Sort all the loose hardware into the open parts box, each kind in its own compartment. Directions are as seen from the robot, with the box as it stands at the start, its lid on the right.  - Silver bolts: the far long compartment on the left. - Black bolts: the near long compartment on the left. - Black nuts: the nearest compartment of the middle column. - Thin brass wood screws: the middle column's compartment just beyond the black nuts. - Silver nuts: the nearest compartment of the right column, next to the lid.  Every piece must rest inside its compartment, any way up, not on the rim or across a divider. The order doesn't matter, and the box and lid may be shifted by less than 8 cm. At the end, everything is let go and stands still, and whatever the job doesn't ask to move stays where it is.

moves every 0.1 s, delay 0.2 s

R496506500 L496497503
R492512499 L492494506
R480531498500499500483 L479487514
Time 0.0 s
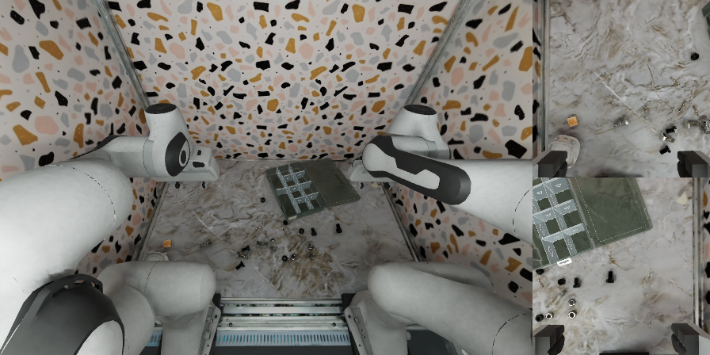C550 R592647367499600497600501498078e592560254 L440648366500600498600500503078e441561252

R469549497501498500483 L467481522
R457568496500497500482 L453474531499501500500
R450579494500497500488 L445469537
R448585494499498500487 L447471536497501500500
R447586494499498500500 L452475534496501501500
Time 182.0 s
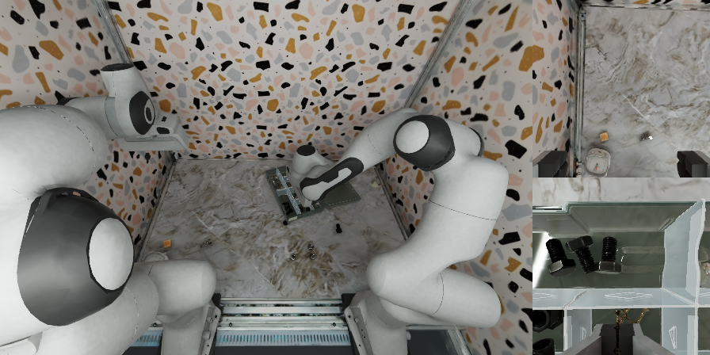C550 R539715406500600499467501595002e599583349 L416632384500600500600500503078e439556268

R502498500
R502498500
R502498500
R502498500
R501498500
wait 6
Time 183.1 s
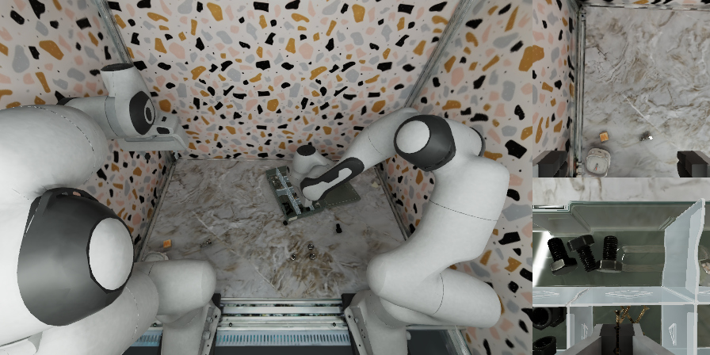C550 R540715406500600500467501595002e599583349 L416632384500600500600500503078e439556268

R500500500500500500514
R500500500500500500508
R500500500500500500507
hold
hold
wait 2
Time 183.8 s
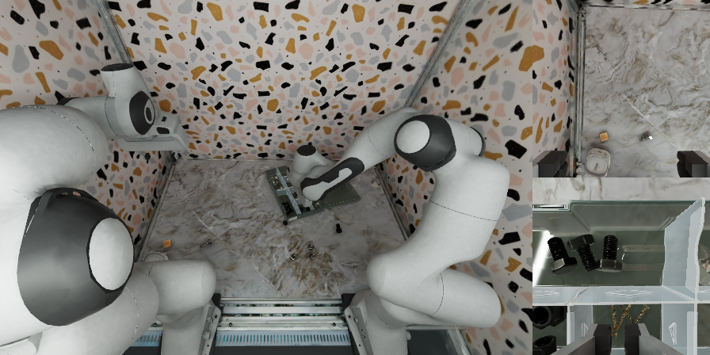C550 R540715406500600500467501595009e599582348 L416632384500600500600500503078e439556268

hold
R500493500
R500486499
R496474497500498500500
R492465493500496500500
R476469482499488499513
R463477472498480498513
R443488460497471498534
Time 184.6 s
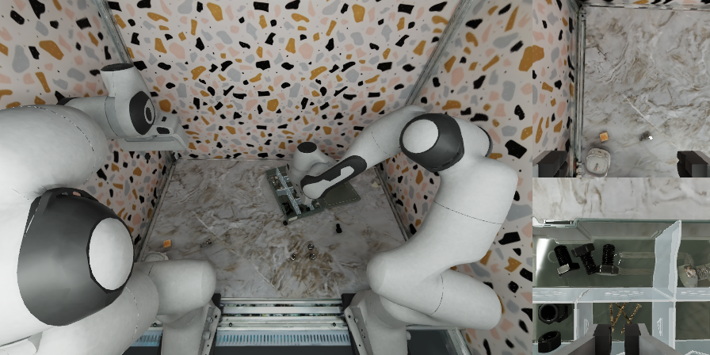C550 R536707405499600502462497592019e598580346 L416632384500600500600500503078e439556268

R430495453497465498527
R422499450498461497529
R418501451498459497513
R417504453498459498507
R416505457498459498500
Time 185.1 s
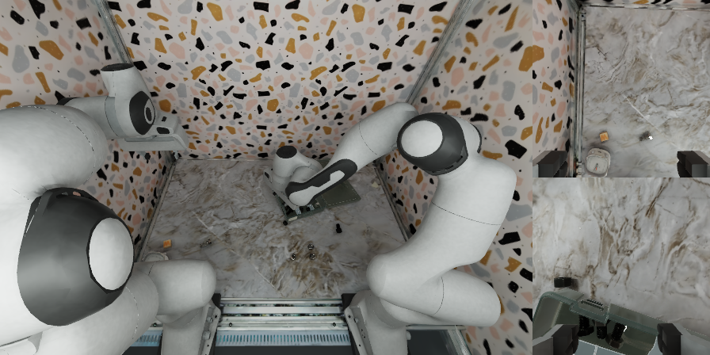C550 R512703388499600502429498571065e591578344 L416632384500600500600500503078e439556268

R415507460497459499500e456529518
R414508460497459499500e453533518
R413509460497458498500
R412509459498458498500
R411510459497459498500
